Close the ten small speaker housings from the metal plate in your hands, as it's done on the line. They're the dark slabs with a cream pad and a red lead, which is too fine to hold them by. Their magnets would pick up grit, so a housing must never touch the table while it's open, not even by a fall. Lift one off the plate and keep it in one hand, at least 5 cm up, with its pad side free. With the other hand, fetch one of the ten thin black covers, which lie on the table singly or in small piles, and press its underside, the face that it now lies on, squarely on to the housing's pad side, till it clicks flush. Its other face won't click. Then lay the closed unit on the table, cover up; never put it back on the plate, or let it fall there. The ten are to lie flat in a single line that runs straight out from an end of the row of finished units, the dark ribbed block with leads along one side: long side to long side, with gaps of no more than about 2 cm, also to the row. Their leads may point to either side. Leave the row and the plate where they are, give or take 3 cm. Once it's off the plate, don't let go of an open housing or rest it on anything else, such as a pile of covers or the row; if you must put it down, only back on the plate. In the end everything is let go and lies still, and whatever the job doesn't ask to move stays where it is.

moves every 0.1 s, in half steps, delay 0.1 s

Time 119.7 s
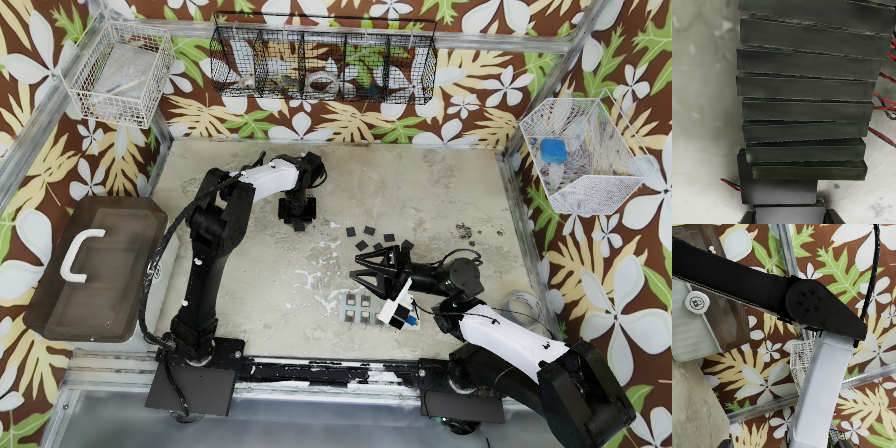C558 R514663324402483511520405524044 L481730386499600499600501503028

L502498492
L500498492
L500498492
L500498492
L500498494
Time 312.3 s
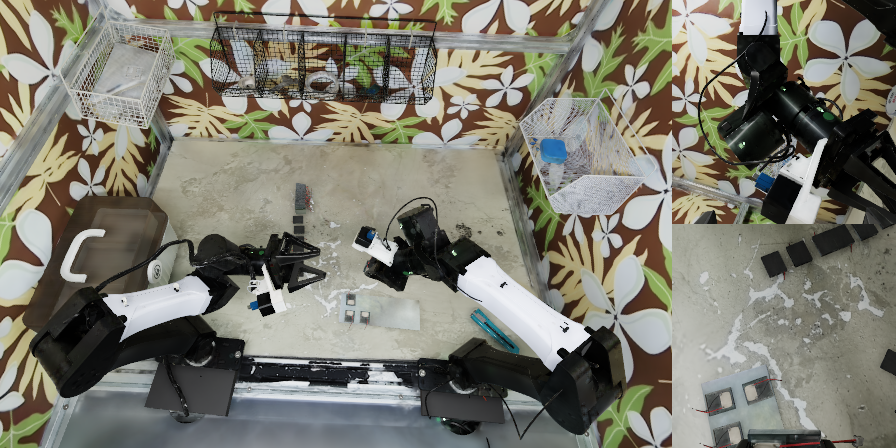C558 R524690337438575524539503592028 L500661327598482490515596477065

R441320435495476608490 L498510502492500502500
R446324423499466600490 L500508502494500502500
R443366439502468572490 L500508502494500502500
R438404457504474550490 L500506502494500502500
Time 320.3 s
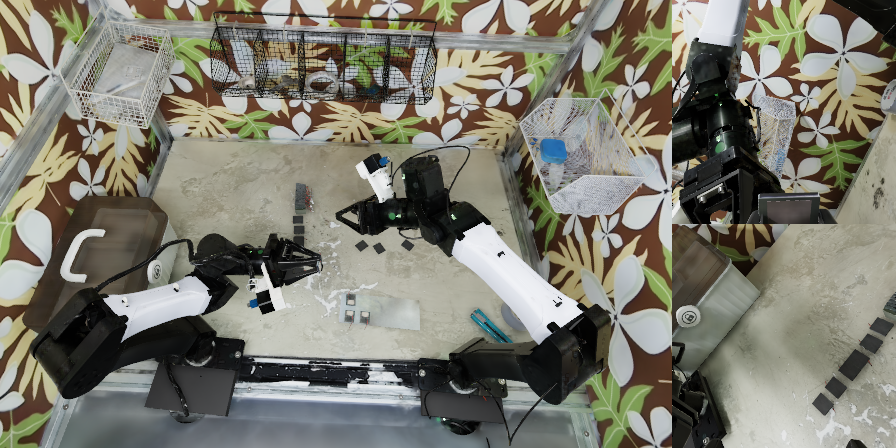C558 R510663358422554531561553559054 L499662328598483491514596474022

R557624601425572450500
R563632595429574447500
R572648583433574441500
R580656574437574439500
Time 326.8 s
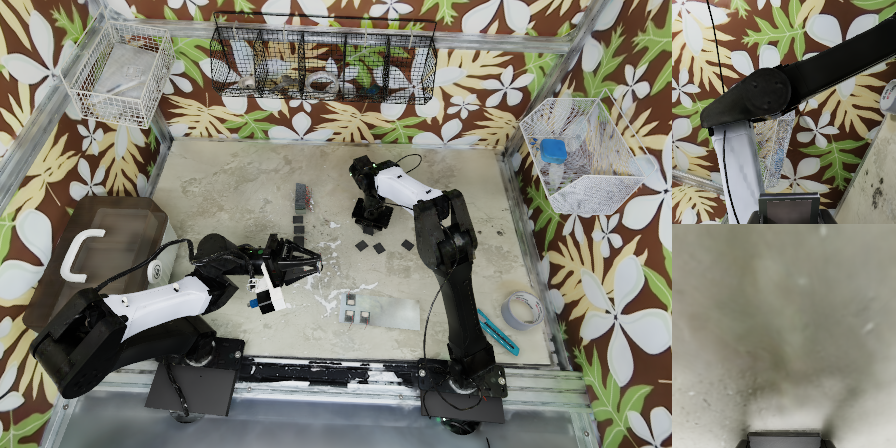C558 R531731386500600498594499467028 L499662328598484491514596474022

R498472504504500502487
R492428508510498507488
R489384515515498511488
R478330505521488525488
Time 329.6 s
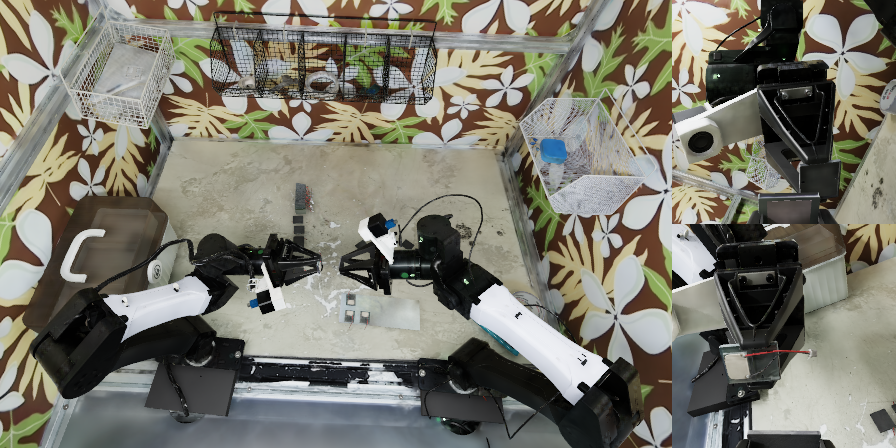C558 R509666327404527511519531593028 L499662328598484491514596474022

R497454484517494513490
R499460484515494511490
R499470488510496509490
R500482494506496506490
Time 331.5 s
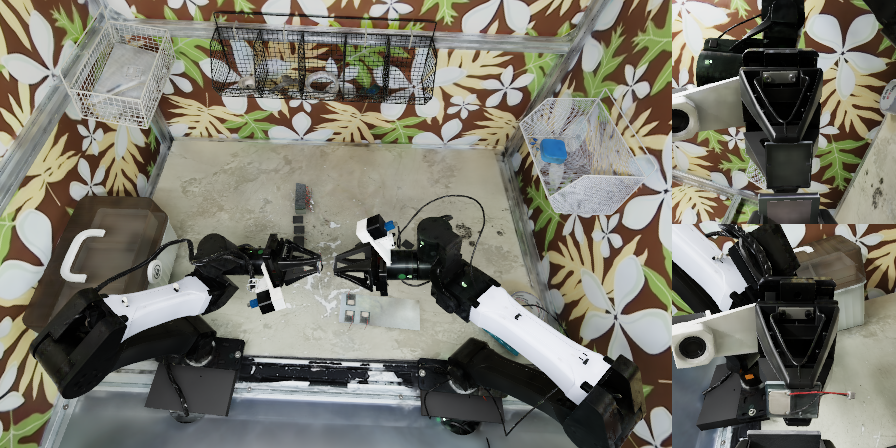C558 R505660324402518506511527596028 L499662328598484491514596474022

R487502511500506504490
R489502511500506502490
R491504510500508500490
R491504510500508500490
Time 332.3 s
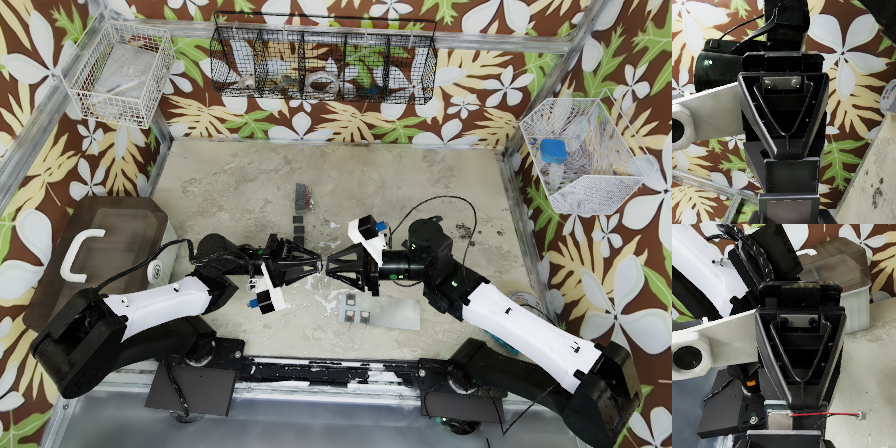C558 R502661324402517506510528596028 L499662328598484491514596474022

R498496508502506502490
R500496508502506502490
R500500508502506500490
R500500508
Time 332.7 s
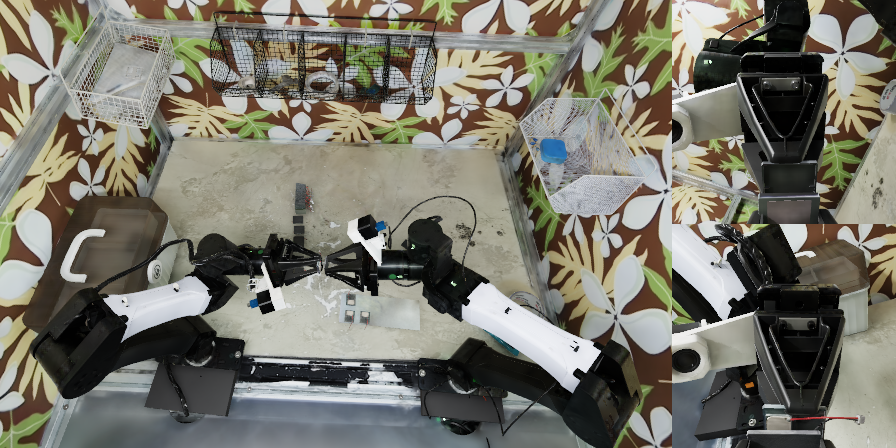C558 R501660324402517507511527596028 L499662328598484491514596474022

R500500506
hold
hold
hold
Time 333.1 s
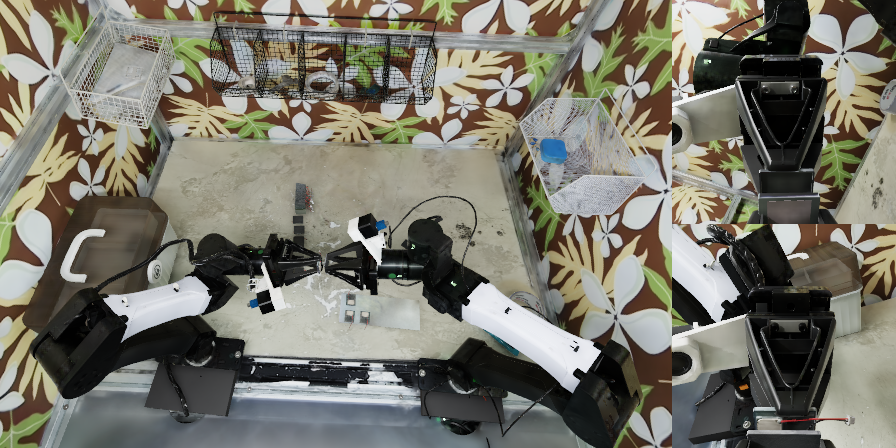C558 R501660325402517509513527596028 L499662328598484491514596474022

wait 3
R498502498
R496502498
R494502500
R494504502
R492504504
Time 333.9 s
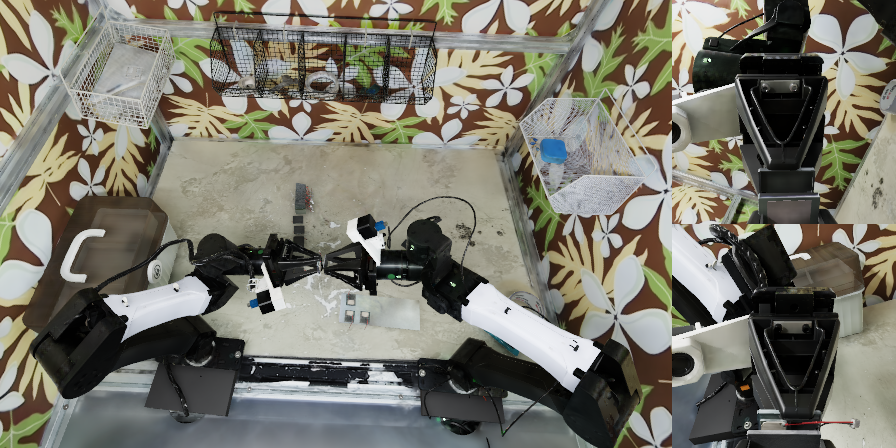C558 R501661325402517508513526596028 L499662328598484491514596474022

R492504502
R490504502
R486504503
R480506501
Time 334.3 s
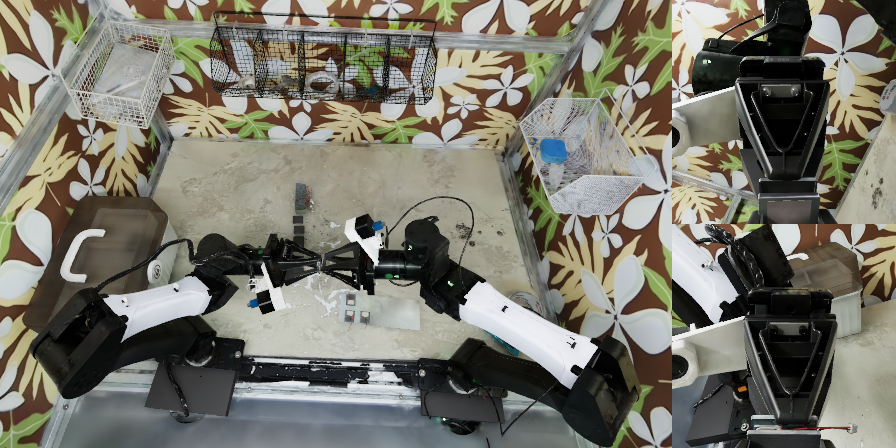C558 R500661325402517509513526596028 L499662328598484491514596474022

R474508499
R470508499
R472508499
R470502495 L502498496
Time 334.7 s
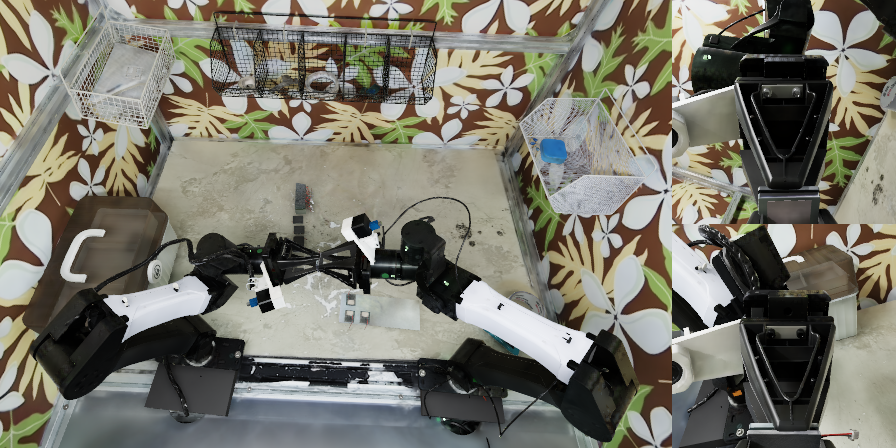C558 R498661326402516511515525596028 L499663329598484492514596474022

R472502493 L504498494
R474500491498494500490 L506498492
R487498489498494500490 L507498490
R497496488498494500490 L507498490
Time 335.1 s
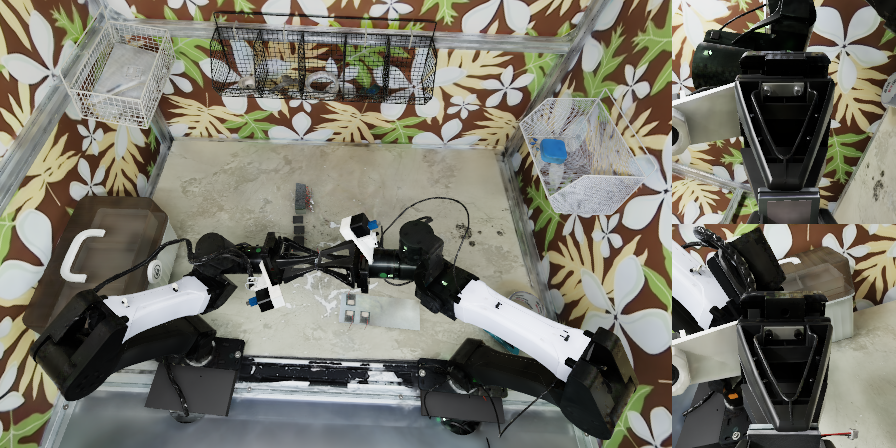C558 R498661327402516512516525596028 L498663329598484493514596475022

R497498486498492500490 L507498490
R496504490496494498490 L507498490
R496504490496494498490 L507498490
R494504490496494498490 L507498490
R494504490496494498490 L505498490
R494504492496494498490 L506498492
R494504490496494498490 L506498492
R494504490496494498490 L505498490
R494504492496494498490 L505498490
R494504492496494498490 L505498490
R494504492496494498490 L506498492
R494504492496494498490 L506498492
R494504490496494498490 L505498490
R494504490496494498490 L505498490500504498522
R494504492496494498490 L506498492500504498522
R496504492496494500490 L506498494500504498515
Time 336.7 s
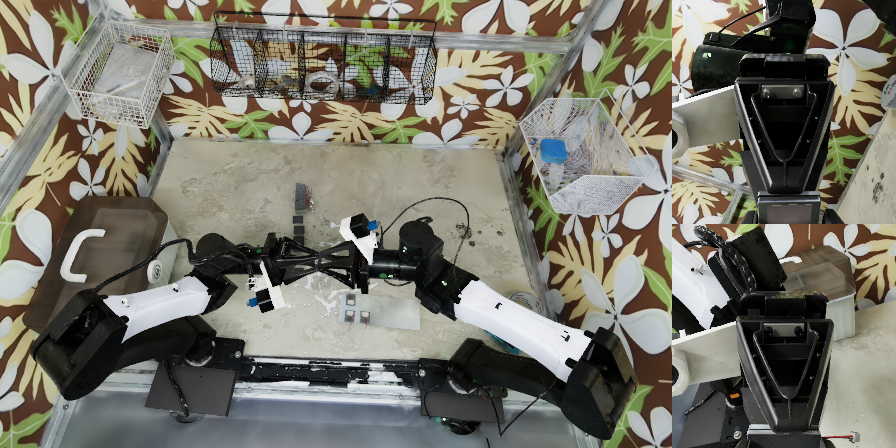C558 R498661327402516512516525596028 L499663329598484493514596474027

R500498496
R502494498 L498494502
R502494500 L498496500
R518492501
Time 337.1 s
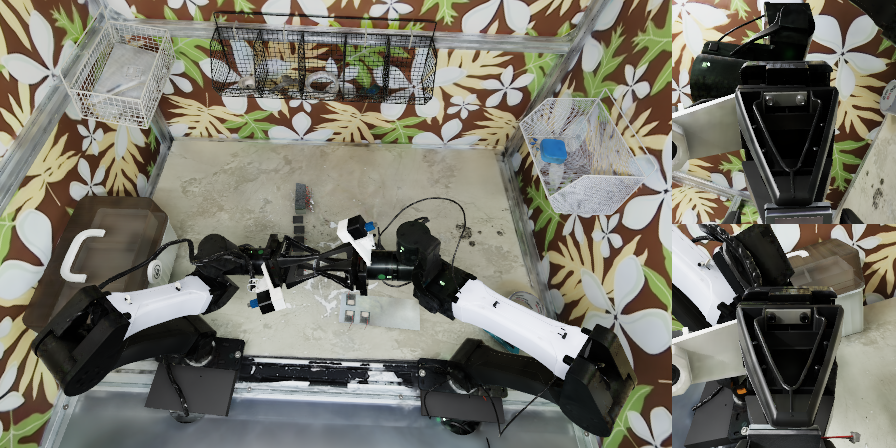C558 R497663325402517509513527595028 L499663328598483491514596474043

R536490500
R564486495
R584490492
R584500498486502491490 L507500488500504502500
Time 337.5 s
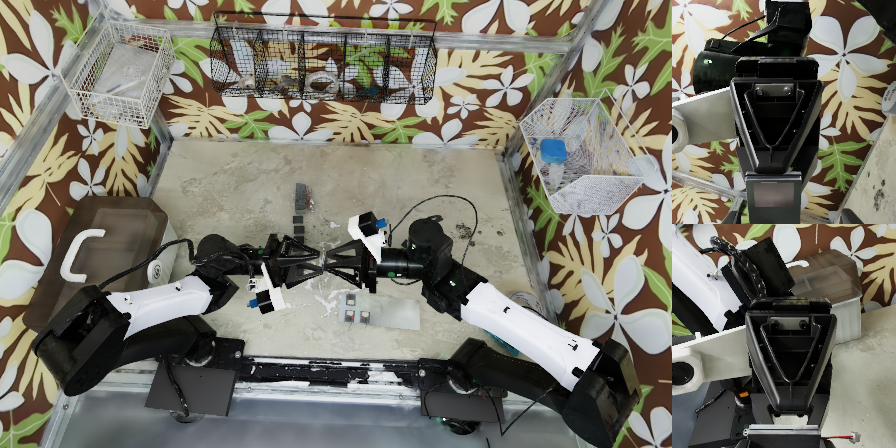C558 R503658326401514510513526596028 L499662328598483491514596474043

R572512504471504483490 L515500473500510502500
R526524531442510471490 L529500434500526502500
R489524553422516464490 L539500406500538500500
R455540564412524456490 L542500380502546500500
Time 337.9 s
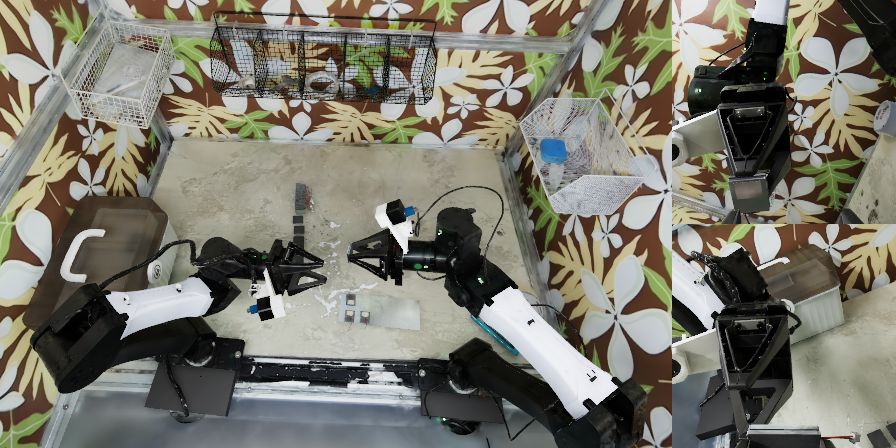C558 R512654330403520513520536591028 L502662320597483481511595472043

R444574573403534447490 L540500370502548500500
R439606563405542435490 L526494383504542498500
R443608557414548430490 L517494401504534496500
R440626547426552422490 L511496435504520496500
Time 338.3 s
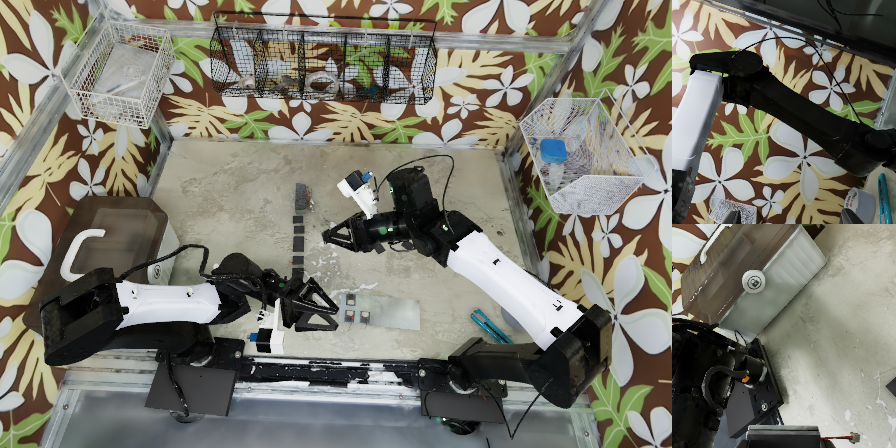C558 R499662342413548508542565563028 L508663298587484453501595469043

R444646539432554413490 L508496458504512496500
R451670520443556405490 L505494482506504496500
R460682510455556400490 L506492496506500496500
R476690491471552397490 L504494502504498496500
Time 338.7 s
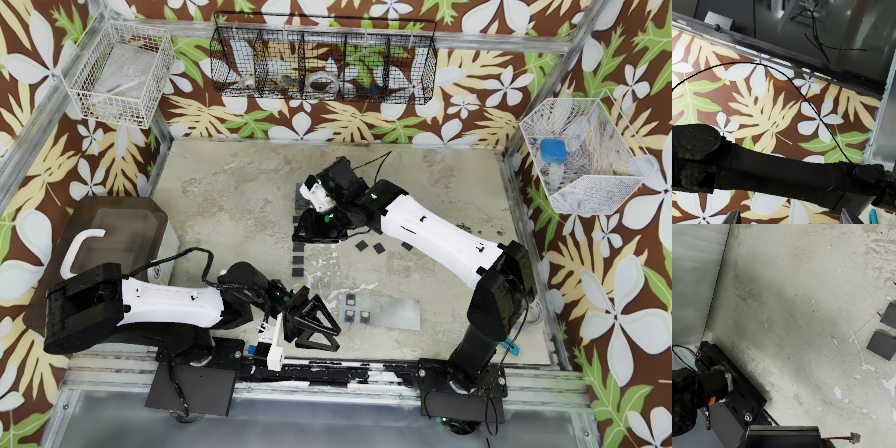C558 R483682348439579502576558530028 L509663291582484446498595469043

R487690483485548399490 L504496502
R511672481496538414490 L504498502
R527652485502530428490 L504498502
R546616496501520446490 L504498500
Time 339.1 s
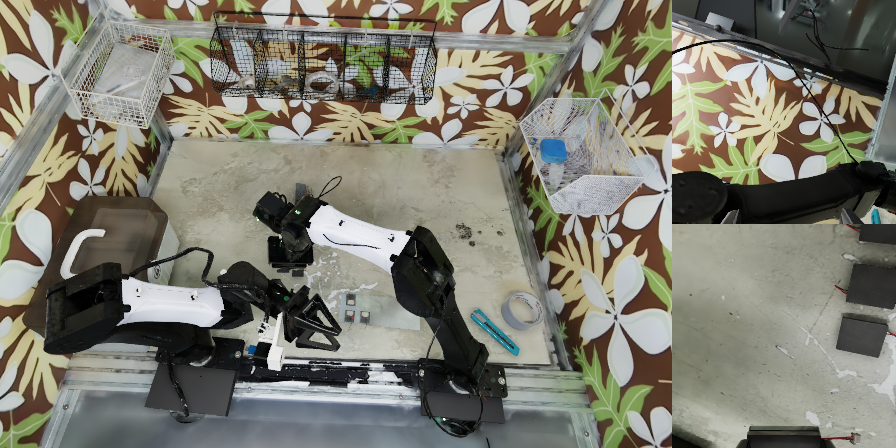C558 R474711344477597499597523511028 L509663291582484446499595469043

R546590504500514458490
R542566504498508468490
R538552502499504474490
R536538500499502478490
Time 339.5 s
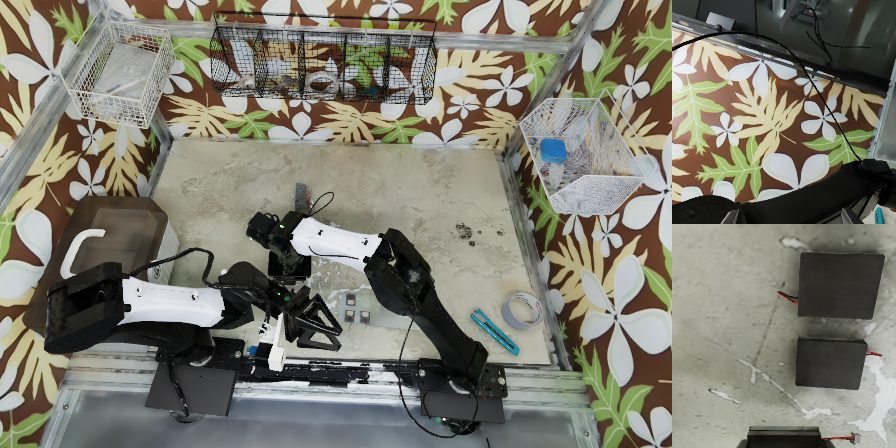C558 R476725344493600498600508504028 L509663291582483446500596470043

R534532500499500480490
R532528500499500482490
R534530500499500480490
R532526500499500482490
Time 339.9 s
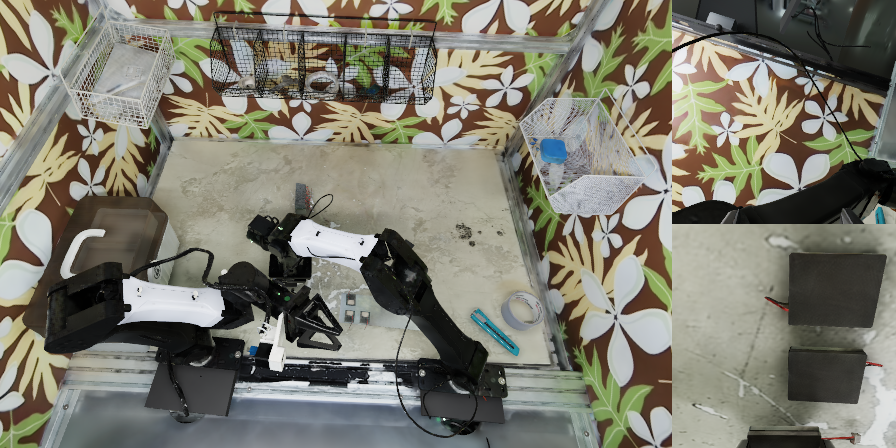C558 R477727344494600498600506504028 L509663291583483446500596470043

R532522500501500482490
R530518501501500484490
R530518501501500484490
R530518501501500484490
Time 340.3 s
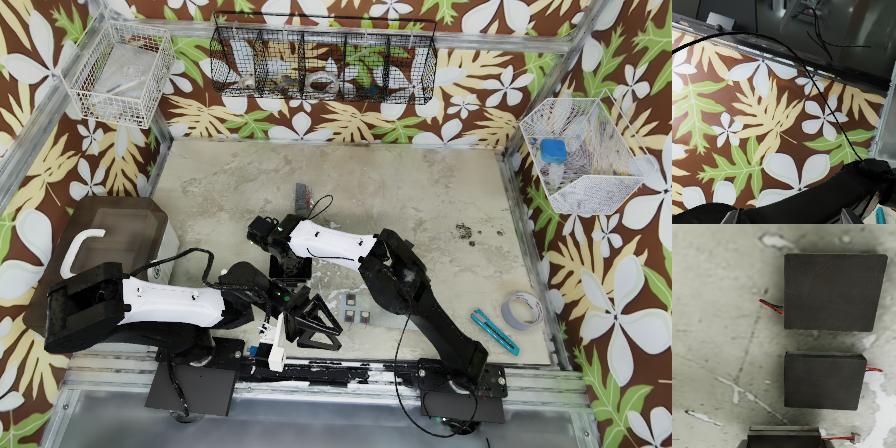C558 R477728344496600498600505504028 L509663291583483446500596471043

R528516499499500484490
R524514497499500488490
R516508497498500492490
R508500500
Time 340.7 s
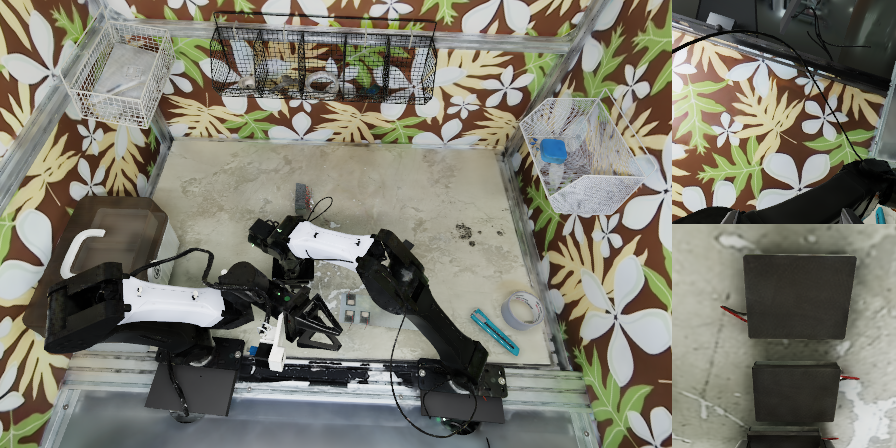C558 R480730344501600498600499504028 L509663291583483446500596471043

R508500500
R508500500
R506500500
R506500498
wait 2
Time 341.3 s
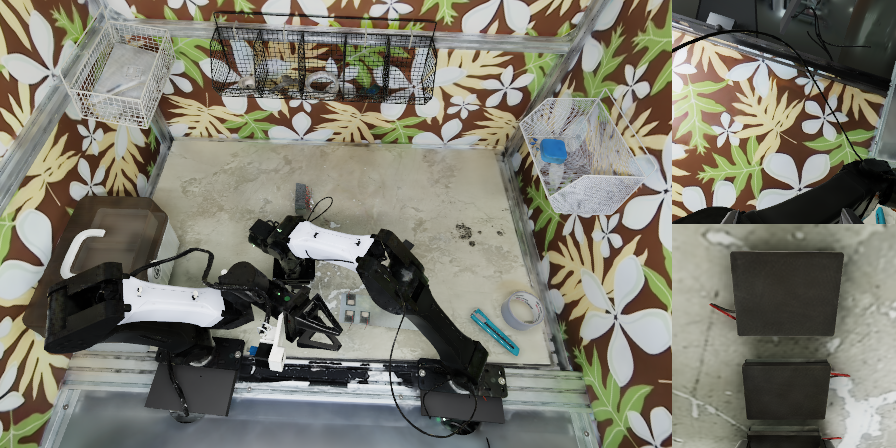C558 R481730343502600498600498504028 L509663291583483446500596471043

hold
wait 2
R496502500500500502514
R496502500500500502506
R496500500
